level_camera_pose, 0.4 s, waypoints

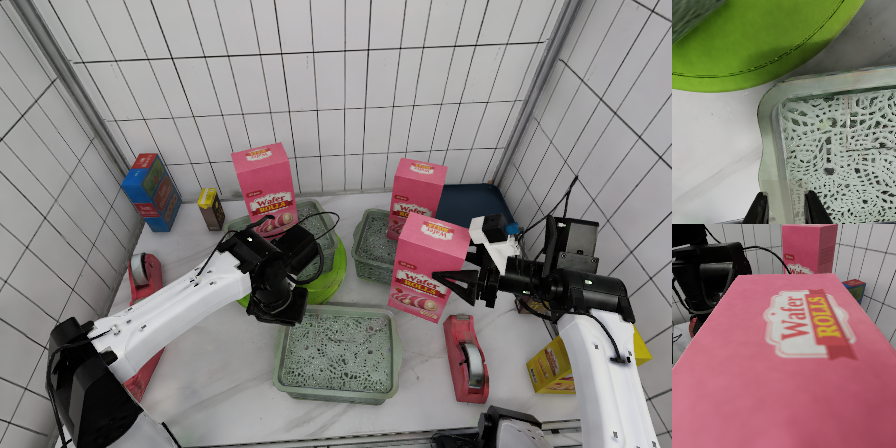R 176 498 345, -88 22 41, 43 2 90, 61. L -117 657 322, 3 100 9, 98 -1 -17, 22. Camera 818, -2 75 66, 100 2 0
R544625336412522541543502590061 L471664330503600509598499483022

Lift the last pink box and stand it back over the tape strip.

R544623336411521540542502591050 L489666331502599512597501475016
